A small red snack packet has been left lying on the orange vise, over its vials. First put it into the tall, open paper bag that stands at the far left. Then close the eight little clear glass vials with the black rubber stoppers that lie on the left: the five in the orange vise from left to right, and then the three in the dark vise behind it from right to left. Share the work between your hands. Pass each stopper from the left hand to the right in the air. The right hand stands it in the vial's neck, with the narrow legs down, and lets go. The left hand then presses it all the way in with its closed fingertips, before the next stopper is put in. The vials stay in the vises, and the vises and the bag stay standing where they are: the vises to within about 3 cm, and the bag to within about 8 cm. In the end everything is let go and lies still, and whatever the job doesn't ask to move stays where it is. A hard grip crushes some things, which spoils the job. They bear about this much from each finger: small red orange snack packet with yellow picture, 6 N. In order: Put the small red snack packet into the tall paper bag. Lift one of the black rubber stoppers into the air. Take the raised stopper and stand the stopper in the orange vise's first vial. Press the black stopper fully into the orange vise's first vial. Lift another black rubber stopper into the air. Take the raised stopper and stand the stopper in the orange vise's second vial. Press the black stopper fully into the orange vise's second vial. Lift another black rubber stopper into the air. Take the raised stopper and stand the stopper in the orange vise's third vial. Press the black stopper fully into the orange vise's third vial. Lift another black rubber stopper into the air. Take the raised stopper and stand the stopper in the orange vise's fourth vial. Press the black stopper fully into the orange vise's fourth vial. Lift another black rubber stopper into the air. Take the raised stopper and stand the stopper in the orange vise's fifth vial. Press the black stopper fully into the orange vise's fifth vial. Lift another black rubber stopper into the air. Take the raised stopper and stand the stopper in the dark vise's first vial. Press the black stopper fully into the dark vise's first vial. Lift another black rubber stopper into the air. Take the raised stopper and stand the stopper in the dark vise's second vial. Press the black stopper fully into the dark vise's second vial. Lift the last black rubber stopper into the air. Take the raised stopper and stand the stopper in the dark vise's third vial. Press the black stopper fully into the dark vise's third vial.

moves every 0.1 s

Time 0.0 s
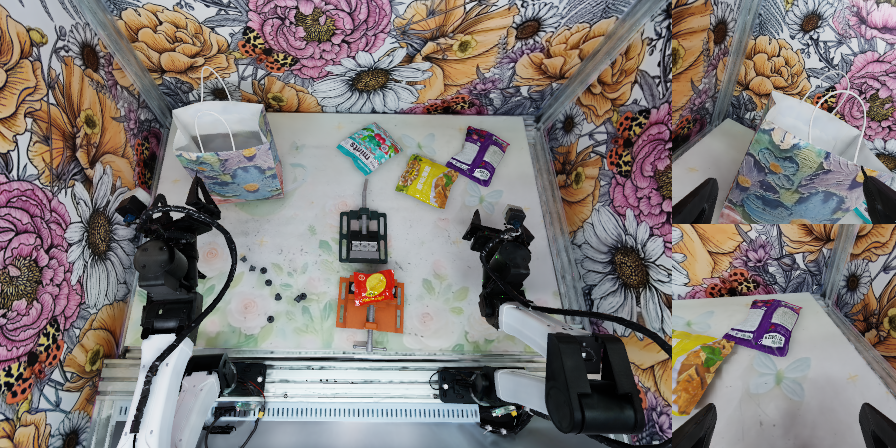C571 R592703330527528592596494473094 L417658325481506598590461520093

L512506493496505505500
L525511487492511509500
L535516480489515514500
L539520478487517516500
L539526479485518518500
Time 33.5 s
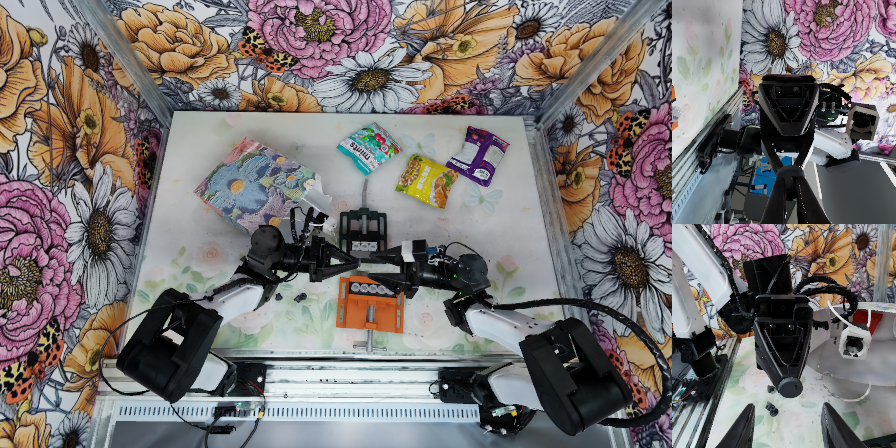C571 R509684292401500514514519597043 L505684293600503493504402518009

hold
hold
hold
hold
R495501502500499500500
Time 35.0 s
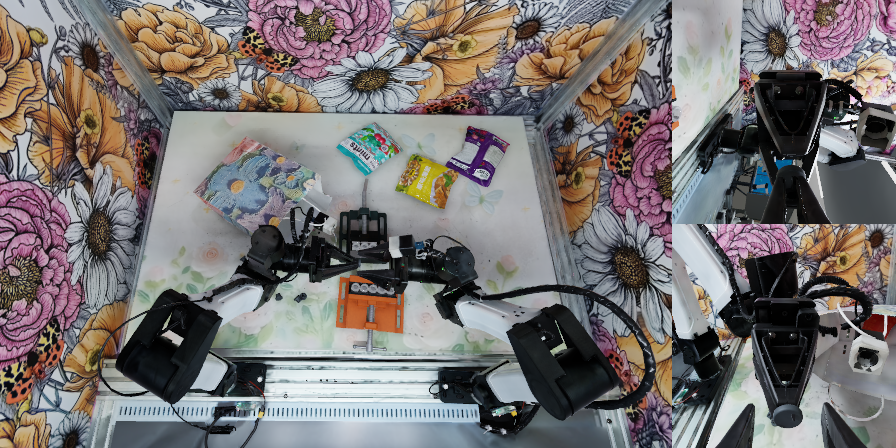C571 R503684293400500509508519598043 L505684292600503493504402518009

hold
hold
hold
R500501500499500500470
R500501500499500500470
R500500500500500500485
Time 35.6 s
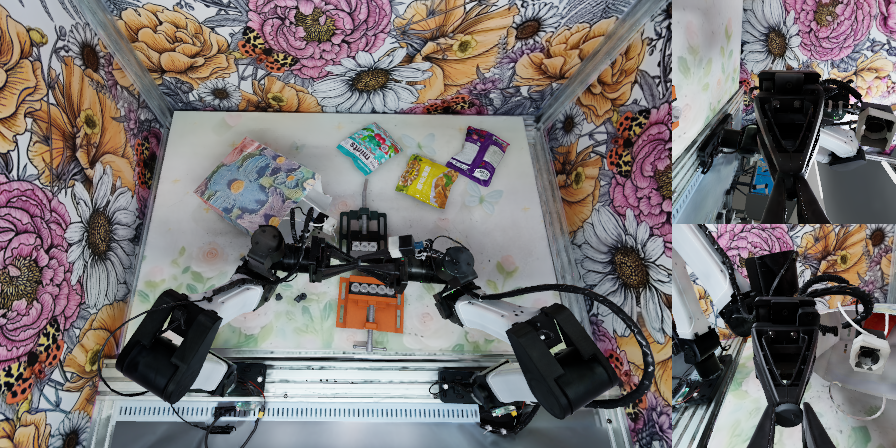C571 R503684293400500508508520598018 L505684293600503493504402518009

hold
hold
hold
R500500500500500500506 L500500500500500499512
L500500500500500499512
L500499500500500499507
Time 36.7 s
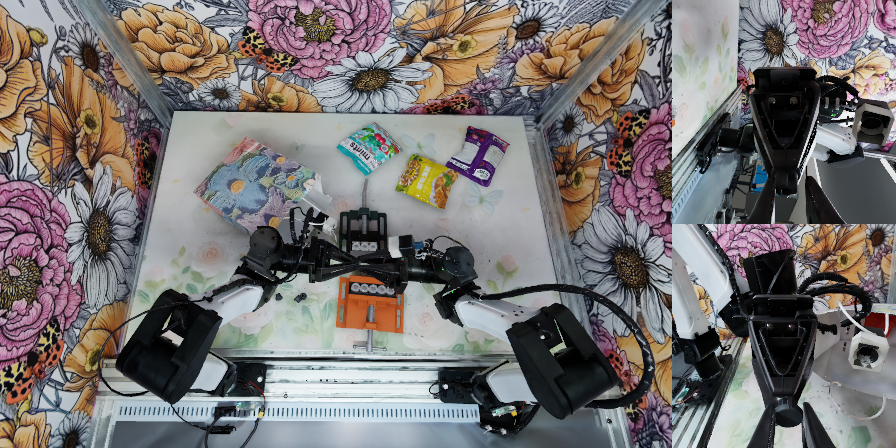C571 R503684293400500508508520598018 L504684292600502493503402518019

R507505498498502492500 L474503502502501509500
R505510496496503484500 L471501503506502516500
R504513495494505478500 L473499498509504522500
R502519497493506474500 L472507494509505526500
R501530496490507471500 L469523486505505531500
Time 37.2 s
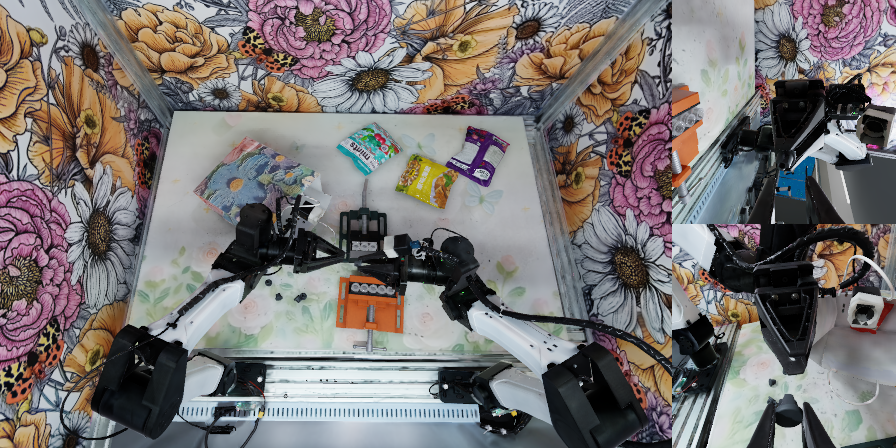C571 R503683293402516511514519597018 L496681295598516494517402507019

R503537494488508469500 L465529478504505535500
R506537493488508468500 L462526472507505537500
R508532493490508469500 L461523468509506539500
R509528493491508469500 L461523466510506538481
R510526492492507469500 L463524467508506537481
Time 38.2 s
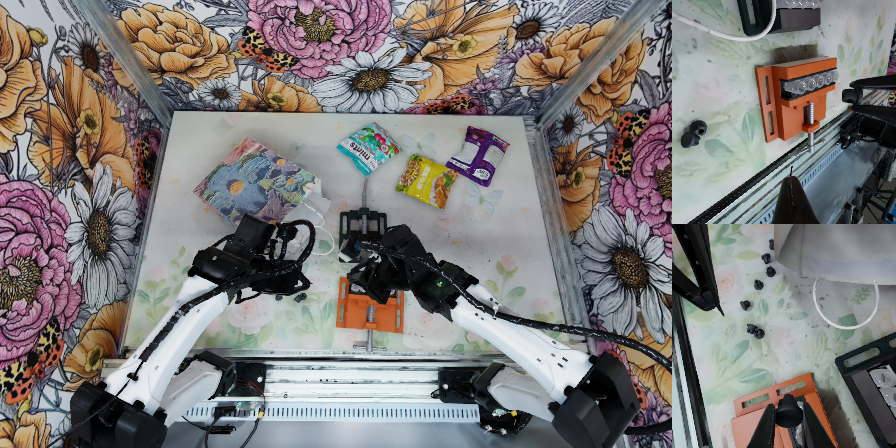C571 R500699289437576514542518589018 L478696282562578498577439483000

R514523493491508469500 L467513484509502531500
R516522493491509469500 L466512484509502531500
R517522492491509469500 L465512485509501531500
R520522492491509469500 L464514484508501531500
R521520492491508470500 L464515484507499530500
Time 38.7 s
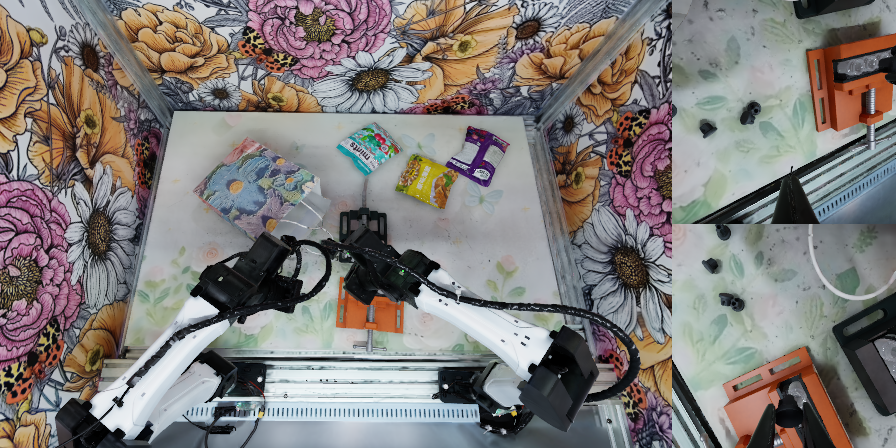C571 R500706289466593511553510584018 L471700277535593508590469471000

R521515493493507477500 L468513487505498525500
R521512493493506479500 L469511489504497522500
R520510492494505481500 L471508491504497520500
R515509494494504482500 L472508490504498519500
R515509493495504484500 L474506490503498518500
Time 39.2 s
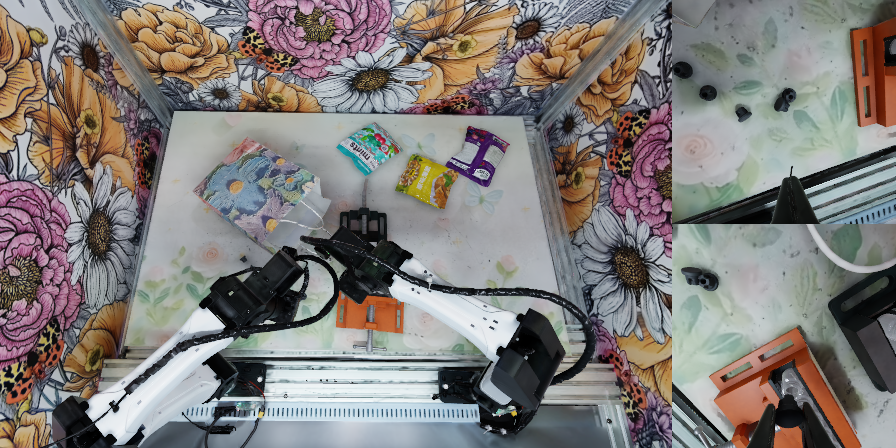C571 R501710288485599506559503581018 L465704274516598515594490468000

R515506493495503487500 L477505492502498515500
R514506493496503489500 L480503494501497511500
R512507494496502491500 L482502495500497509500
R510510495496501492500 L484501495499498507500
R510509496496501493500 L486500494499499507500
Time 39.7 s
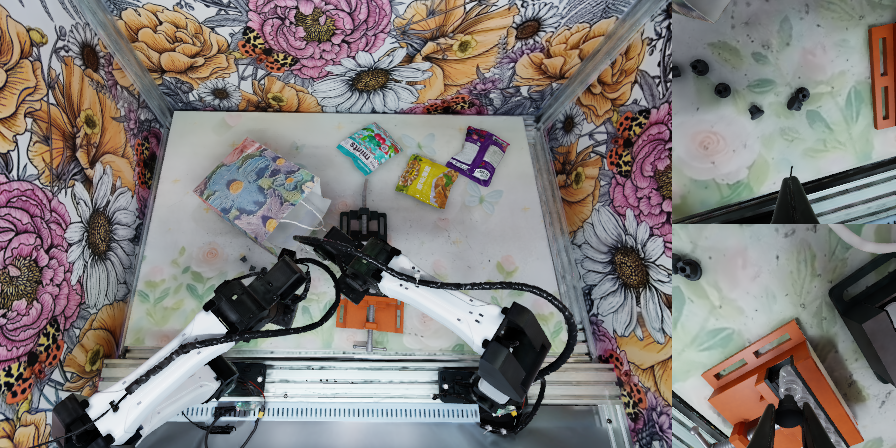C571 R503713288493600504560501580018 L463705274510598518595496469000

R509506496497500494500 L486500494499499506500
R509502496498500495500 L488500495499499505500
R508500496498500496500 L492500496499499504500
R508500496498500496500 L495501498
R508500496498500496500 L498501499
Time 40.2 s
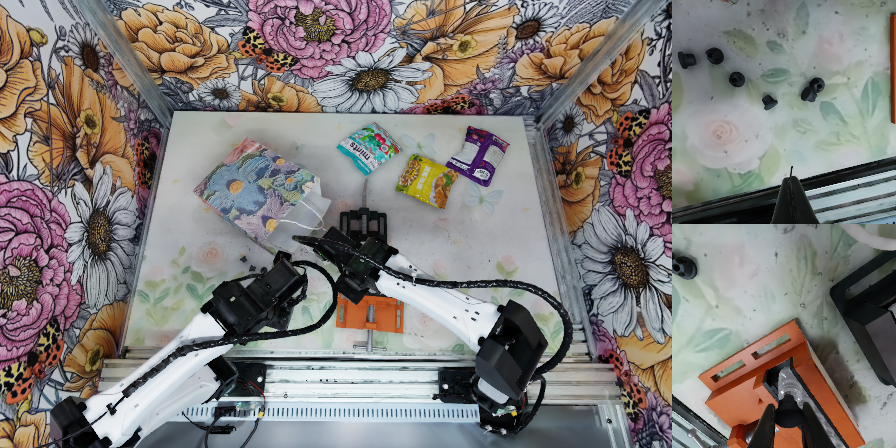C571 R503713288494600503561501580018 L460704273505598517595501470000

R507501497498500496500
R506501497498500497500
R504501498
R503501499
hold
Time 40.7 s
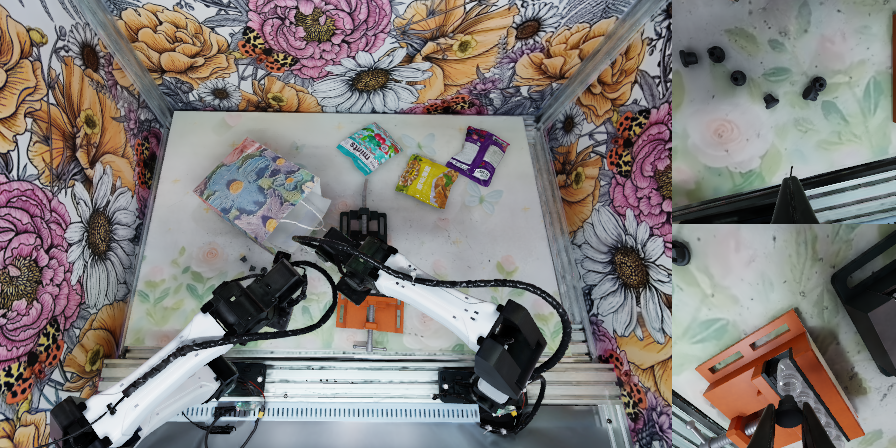C571 R504713287497600501561500580018 L460705272504598517595501470000

hold
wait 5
R500503501
R501506501499501499500
R501508501
R501508500
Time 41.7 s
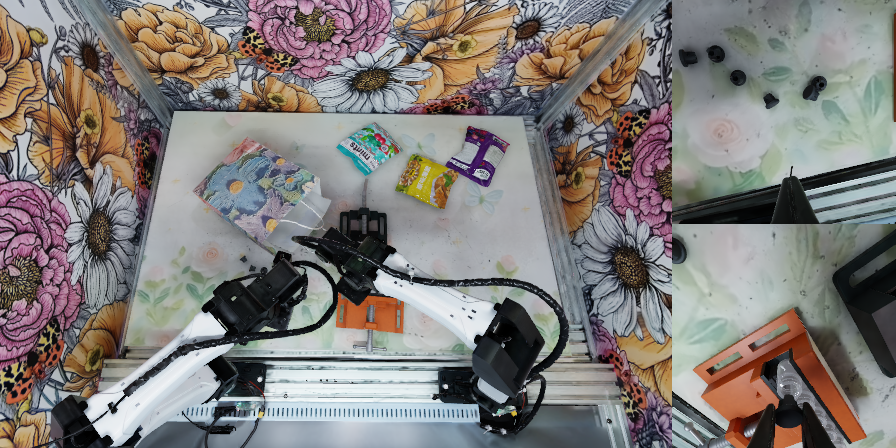C571 R505715287498600501561500580018 L460705272504599517595501470000

R501506500499500499500
R501504500
R500504500
R500503500
R500502500
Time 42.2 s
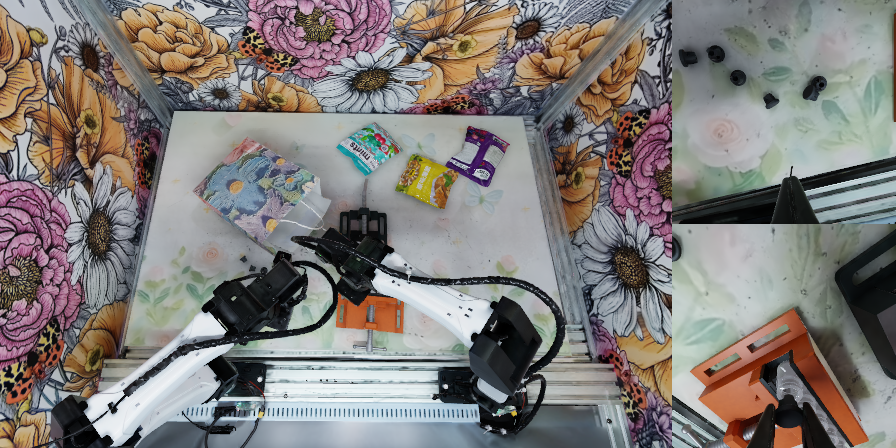C571 R505716286499600500561500580018 L460705272504599517595501470000

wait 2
R500502501
R500502502
R501503502500501499500
R501503501
R500503501
R500503501499500499500
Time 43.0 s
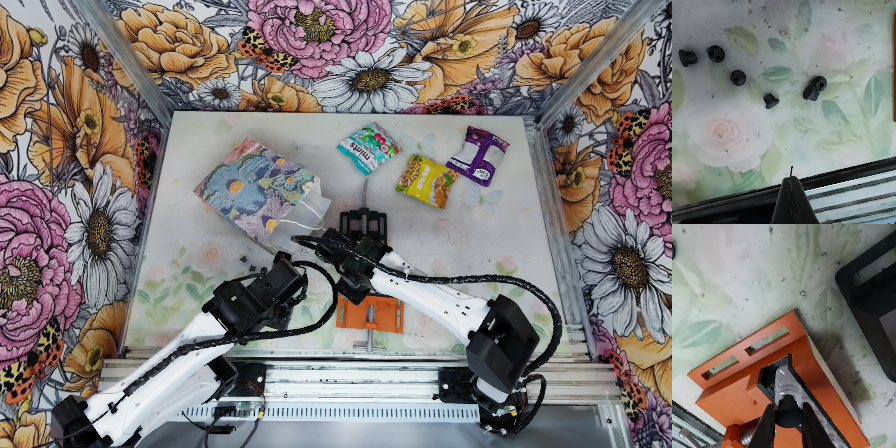C571 R505717287500600500561500579018 L460705272504599517595501470000

R500504501
R500504500
hold
hold
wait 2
R500501500499500499515
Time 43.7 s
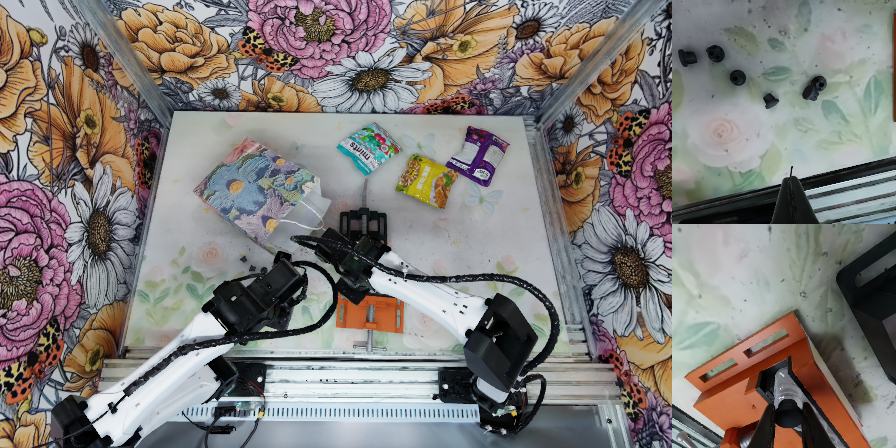C571 R505718287500600499561500579020 L460705272504599516595501470000

R500501501500501499515
R500501501500500499510
R499496502
R499494502
R499494501
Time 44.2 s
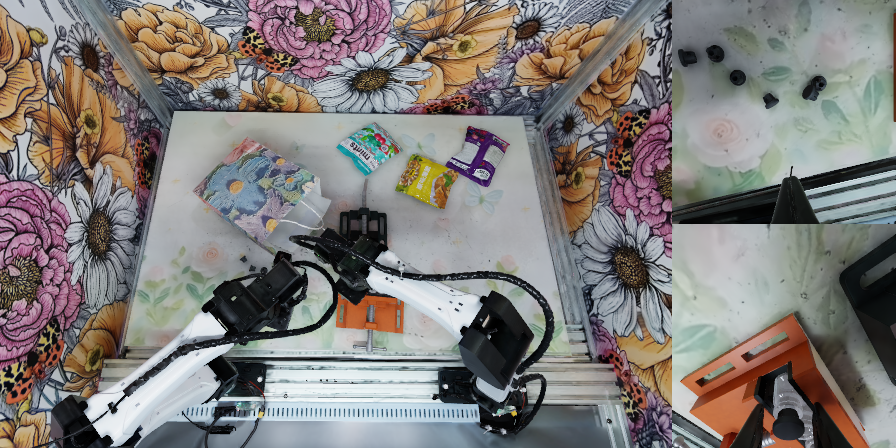C571 R505719287501600498561500579032 L460705272504599516595501470000

R500487501502500503500
R500480500503500504500
R509469497506500508510
R518460494509500512510
R523461492509500512505
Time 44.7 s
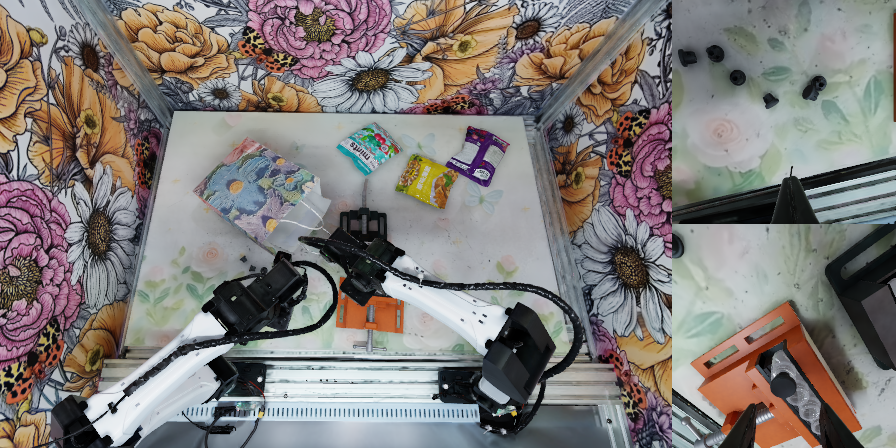C571 R508711286495600504561500579041 L460705272504599516595501470000

R528473490509500512500 L512501504499500500500
R531487489508499511500 L524501507498500500500
R537496486508498510500 L533502510497500500500
R525496491507498509500 L527501509
R522493493508498511500 L527501509499498498500
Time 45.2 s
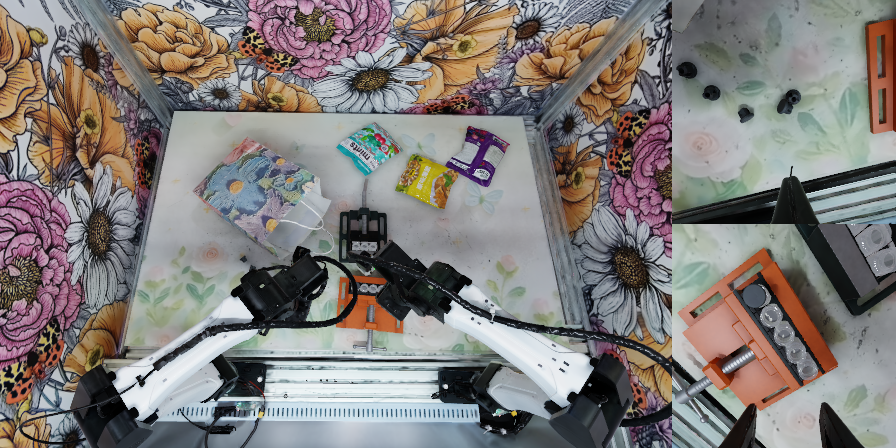C571 R523705281485598513563499578041 L469706275503599513595501468000

R523493492508497512500 L528501509498498499500
R533495487508497513500 L534502510497498499500
R523493490507497511500 L526502508
R521494490507496511500 L526502507498498500500
R523496489507496511500 L527501507498499500500
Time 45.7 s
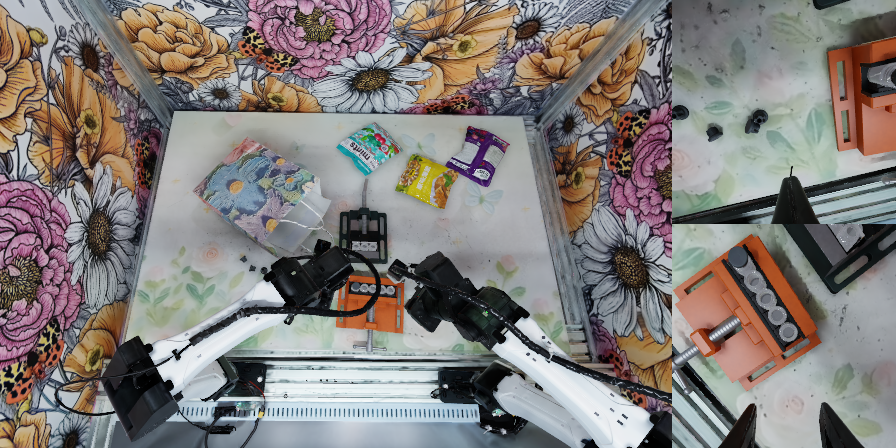C571 R536702277474594522563500578041 L481706279504599511595500469000

R532498485507496512500 L533502509497499501500
R523496488507496510500 L523504506497499501500
R508498491504494506500 L524504506496499501500
R497503492500493503500 L526503506496499501500
R495506494498495502500 L530503507496499501500
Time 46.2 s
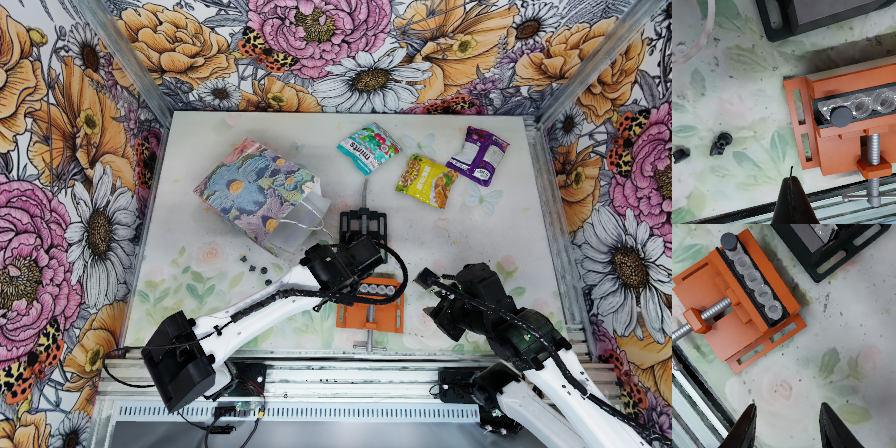C571 R544700275466589529563499578041 L495706283505600508595498469000

R496506495498496501500 L520504503496499502500
R497506495499497501500 L511508500496499503500
R497505496 L507510500496499504500
R497504497 L507512501496499503500
R497500499 L506512500496499503500
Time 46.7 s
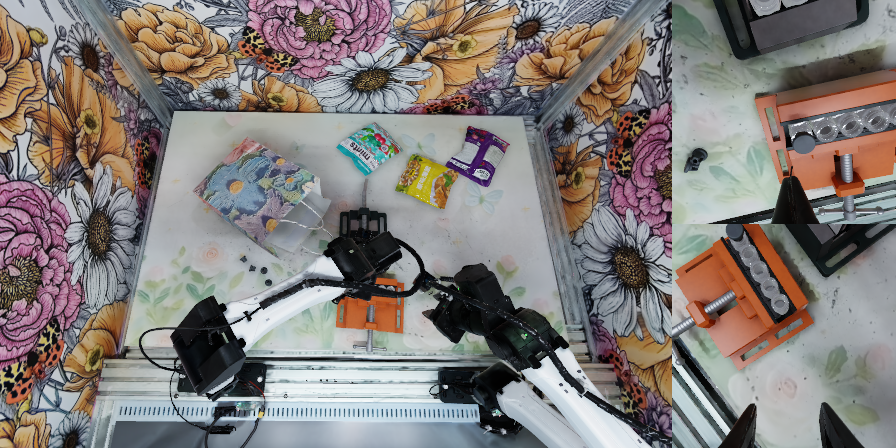C571 R544702274466590526562501579041 L502709285504600505595498470000

R497499501 L504510500496500503500
R497498501 L505508500497500502500
R498498501 L505508500498500502500
L503508499498500502500
L504508500498500502500
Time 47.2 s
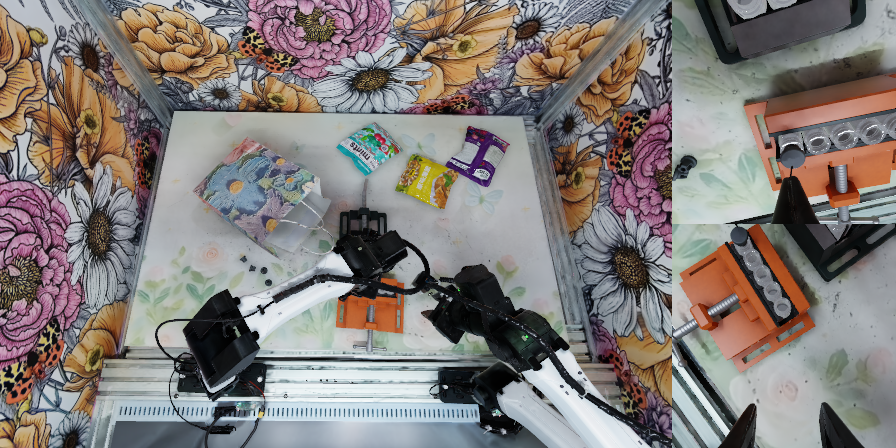C571 R543701274464589527561500579041 L505711286503600503595498470000

L503507501
L501505500
L499504499
L498503499
L498503499
L498503499
L498503499
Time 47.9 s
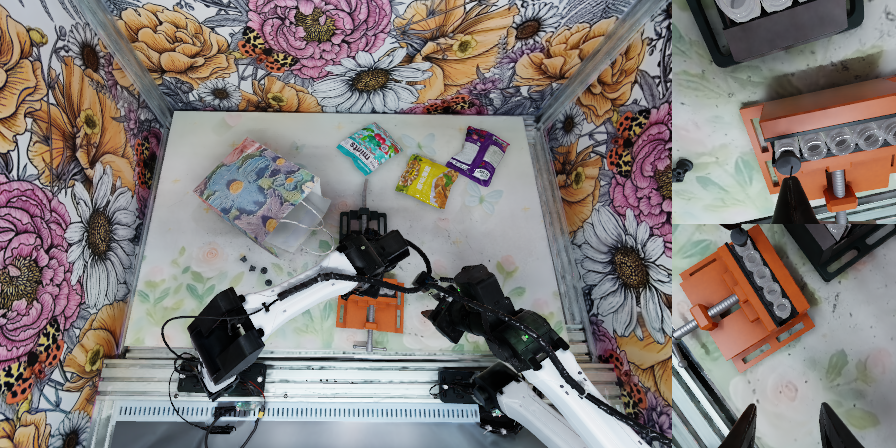C571 R543701274464589527561500579041 L506712286503600503595498470000

L498503499
L498502499
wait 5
L499505499499500502500
L499509499498500503500
L499509499498500503500
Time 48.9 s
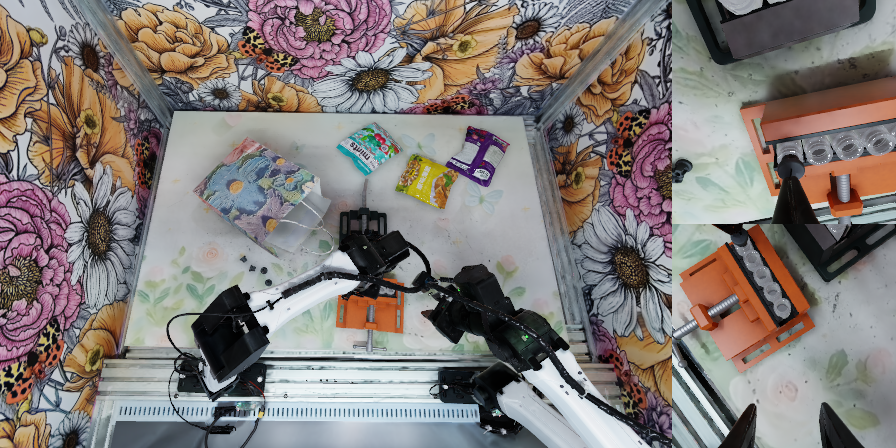C571 R543701274464589527561500579041 L505715286500600501595500470000

L500507500
L501502500
L502501501500500500500
L502504501499500501500
L502506501
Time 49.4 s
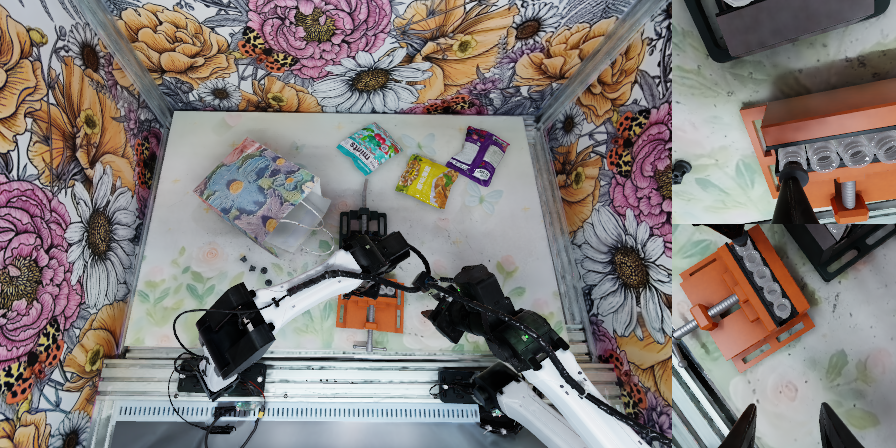C571 R543701274464589527561500579041 L505716285498600500595501470000

L501512501
L502517501
L502521500
L502521500
L500523500
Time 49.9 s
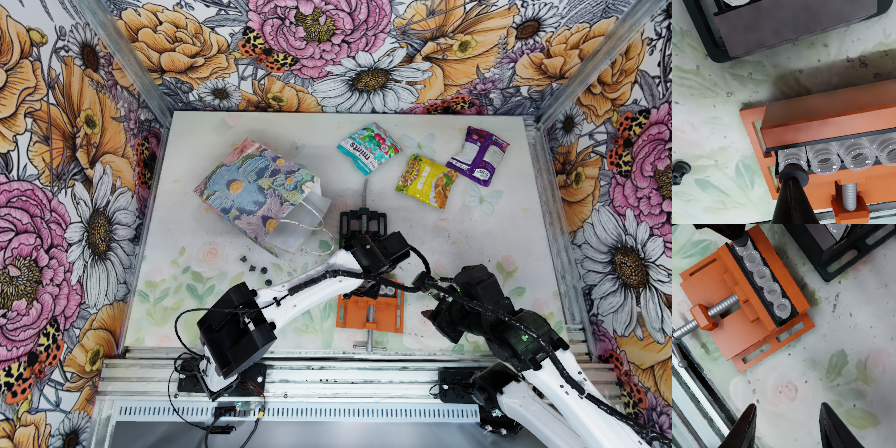C571 R543701274464589527561500579041 L505717285498600500595501470000

L500526500
L500528500
L500527499
L499530499
L499531499
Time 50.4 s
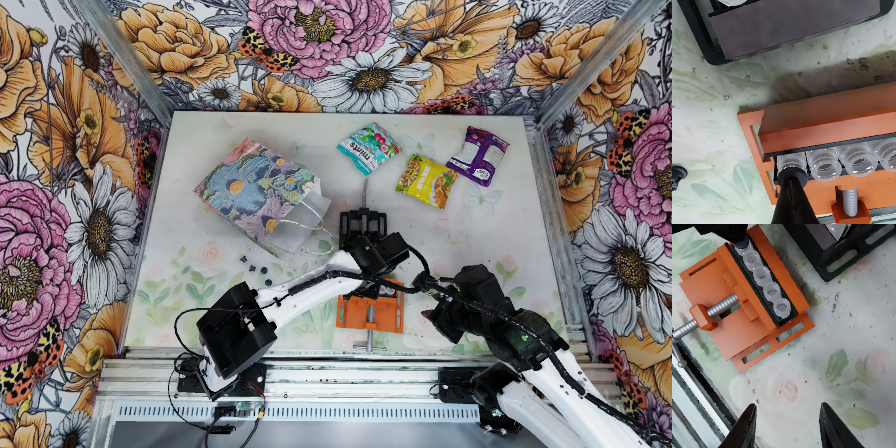C571 R543701274464589527561500579041 L505718285499600500595501470000

L499530499
L499530499
L499530499
L499530499
L499530498
L499530498
L500530499
L499530499498500502500
L499509499498500502500
L499488499498500502500
L500480499500502503500
L501473500503503503500
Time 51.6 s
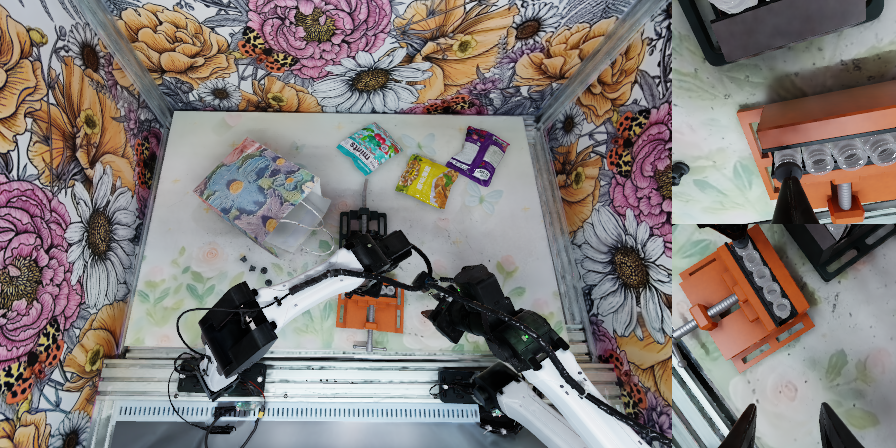C571 R543701274464589527561500579041 L506715286499600500595501470000

L496471501510507505500
L490472502515512508500
L483473505520515509500
L478469510524516507500
L473469513526517507500
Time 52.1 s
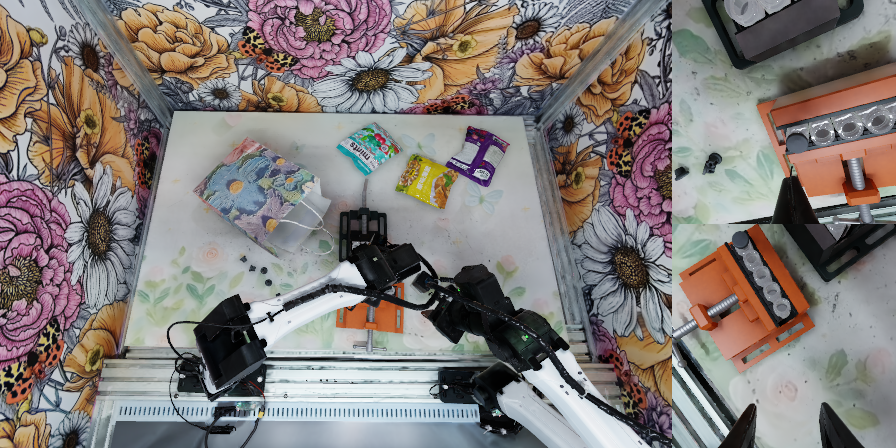C571 R543701274464589527561500579041 L503708285491598516589515457000

L473472515526517507500
L476475517527517507540
L477477518527518507540
L478476518528518506531
L479473519528518505507
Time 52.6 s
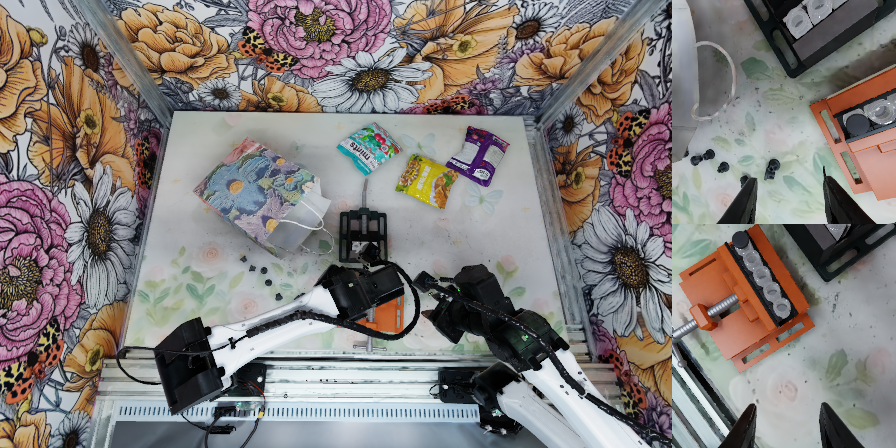C571 R543701274464589527561500579041 L492703287488590542576536446044

L481472519529518505500
L482472519529517505500
L483472518529517505500
L483472519529517505500
L484471520529517505500
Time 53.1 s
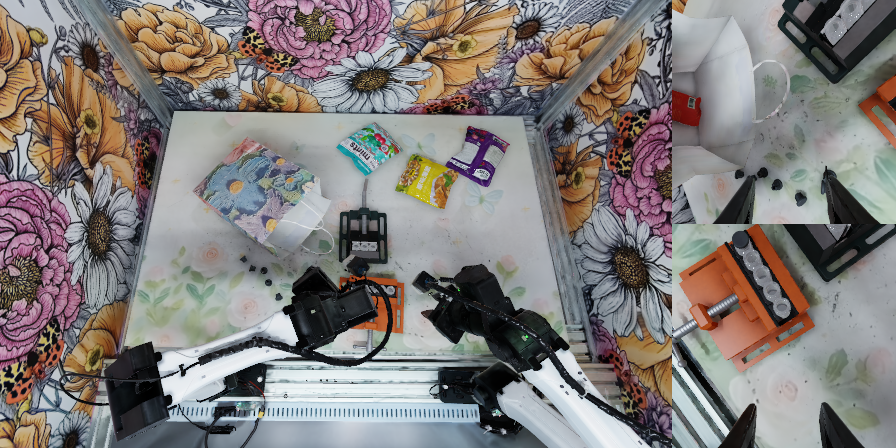C571 R543701274464589527561500579041 L482698290493574567558557442045

L485470521529517505500
L486470522529517505500
L487470523529517505500
L487470526529516504500
L489469528530515504500
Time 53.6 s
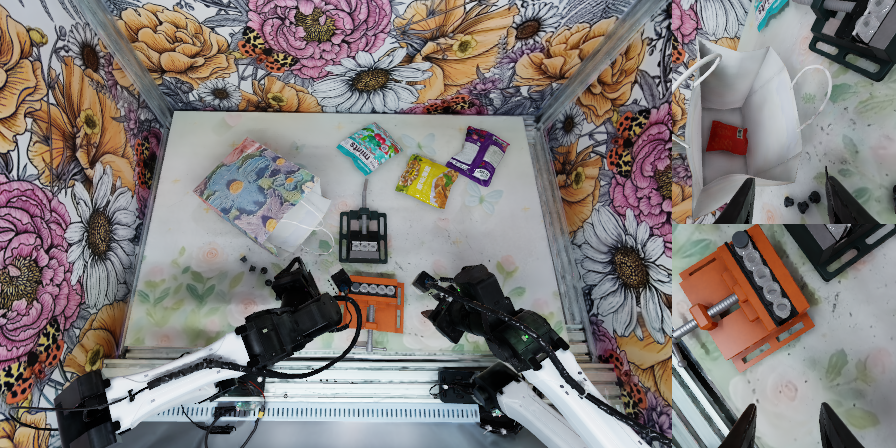C571 R543701274464589527561500579041 L473695295505554584539576448045

L491469529530516503500
L494467529530517503500
L501468521523513500500
L505466518523514499500
L505467517522514498500
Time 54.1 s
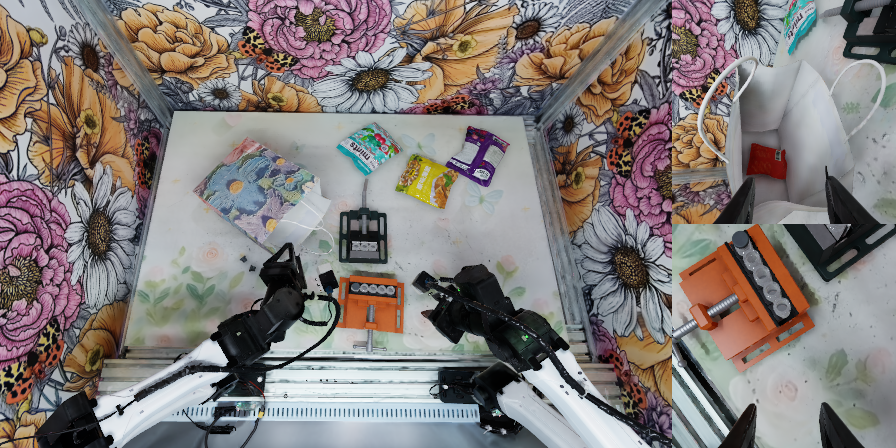C571 R543701274464589527561500579041 L468693303515536592524589462045

L499472516521513498500
L502472511518510497500
L506470508517511496500
L505470507517510496500
L500474508516509496500
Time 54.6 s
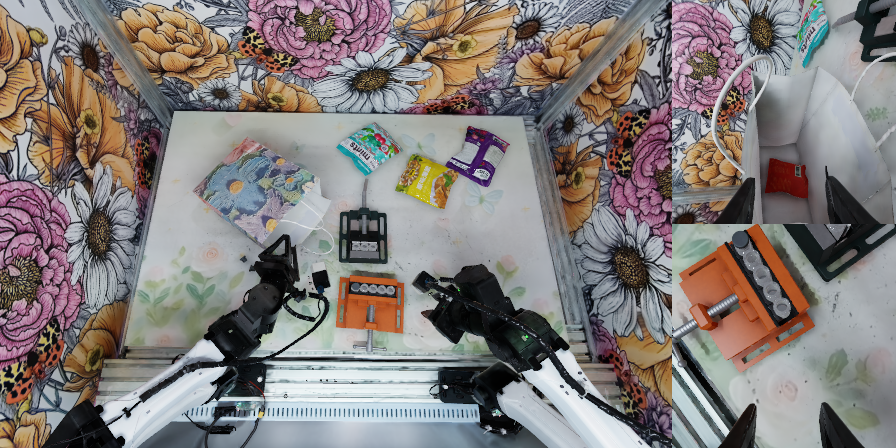C571 R543701274464589527561500579041 L466691308523526594517594470045

L499475507516509497500
L500474507516509497500
L502475506515508497500
L504477503513507496500
L504479500511505496500
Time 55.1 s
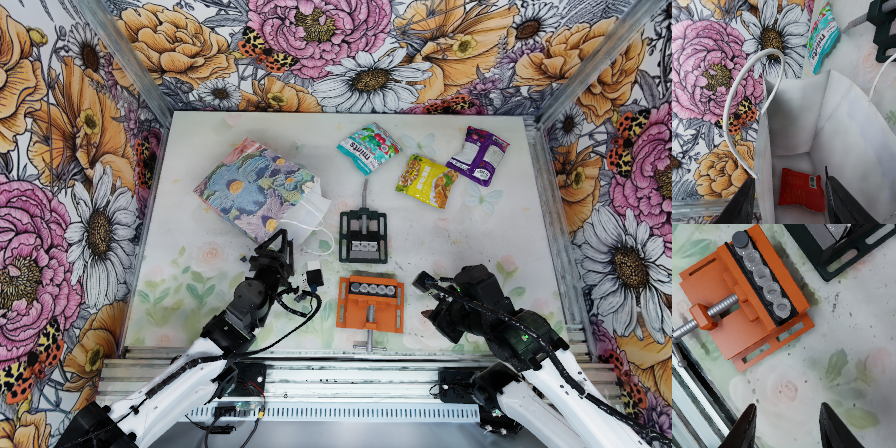C571 R543701274464589527561500579041 L465690310530519594514596476045

L503479499510503496500
L501481500509502496500
L500482500508501496500
L499484500507501496500
L499486500506500496500
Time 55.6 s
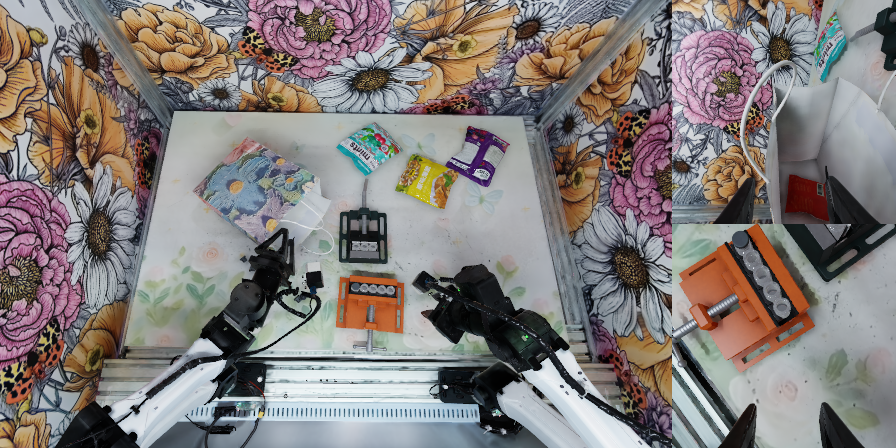C571 R543701274464589527561500579041 L466687310532514594515597480045

L499489500504500497500
L500494500502500498500
L500498500
hold
hold
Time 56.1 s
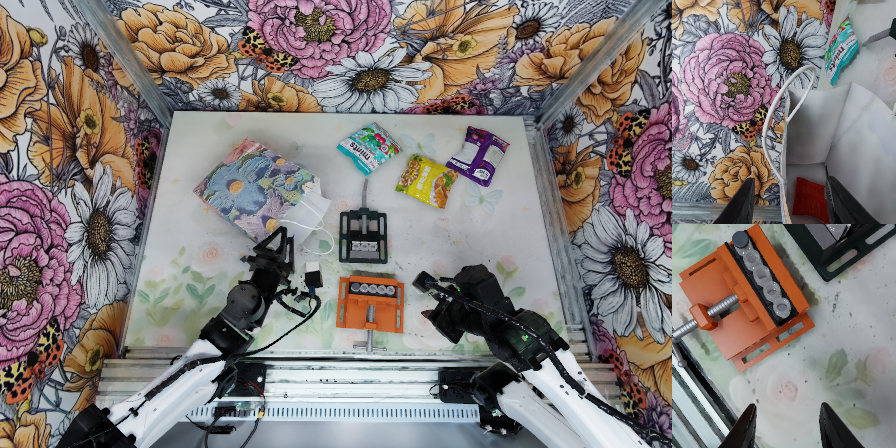C571 R543701274464589527561500579041 L466685310533510594518597484045

hold
L499497503498494500500
L498492506496489499500
L499489510495484498500
L499487514494481498500
L498495515493479498500
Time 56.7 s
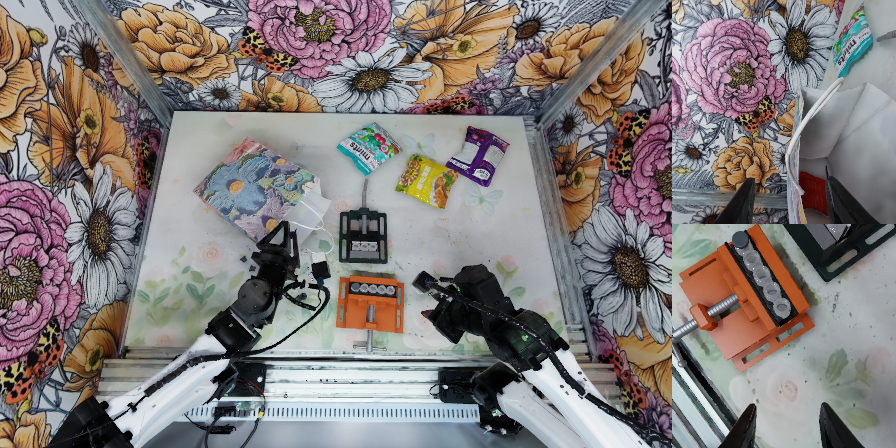C571 R543701274464589527561500579041 L467680313523512597521596483045

L496501513493480499500
L496503511493482499500
L496503510494483499500
L498500509495485499500
L499501508496486499500
